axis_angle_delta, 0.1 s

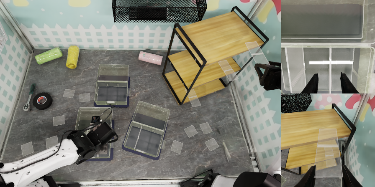R 369 -452 369, 90 14 -41, 16 -99 0, 43. L 186 143 40, 27 0 -96, 0 -100 0, 39. Camera -5 -3 863, 47 -5 -88, -2 -100 4

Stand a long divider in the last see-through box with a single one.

right position: -3.3 1.4 -0.6; rotation: 0.61 0.01 0.79 2.6; gripper: 0.0
left position: -0.1 0.0 1.7; rotation: -0.76 -0.64 -0.09 0.4; gripper: 4.0
